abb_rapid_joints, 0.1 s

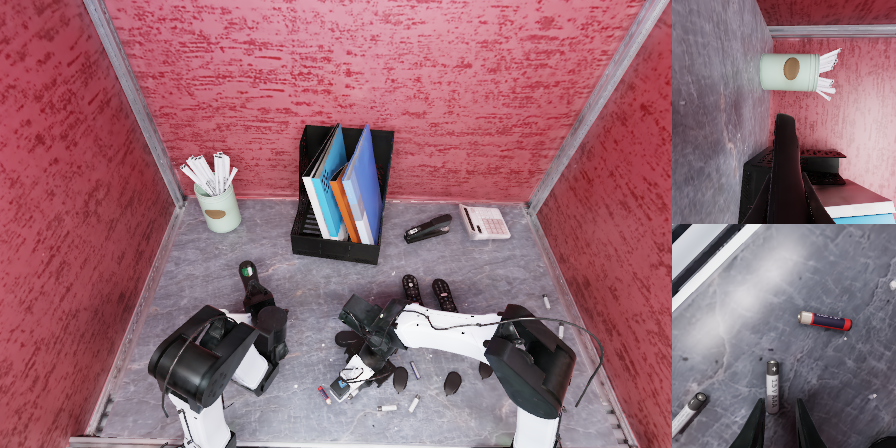R joints 53 110 69 -43 -22 -80, 165 17 32, -24 29 -93, 72 70 3, 23. L joints -26 103 18 73 -48 -99, 362 266 109, 92 37 -13, 12 5 99, 20. Camera -111 81 910, 65 -1 -76, -1 -100 1
T_ROB_R: MoveAbsJ [53.3,109.6,68.9,-43.4,-22.3,-80.0], vmax, fine, tool0;
T_ROB_R: g_MoveTo 22.5;
T_ROB_L: MoveAbsJ [-26.4,102.9,17.7,73.5,-47.7,-99.0], vmax, fine, tool0;
T_ROB_L: g_MoveTo 20.2;

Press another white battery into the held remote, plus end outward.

T_ROB_R: MoveAbsJ [53.2,111.4,67.7,-42.5,-22.2,-80.6], vmax, fine, tool0;
T_ROB_R: g_MoveTo 23.7;
T_ROB_L: g_MoveTo 0.0;
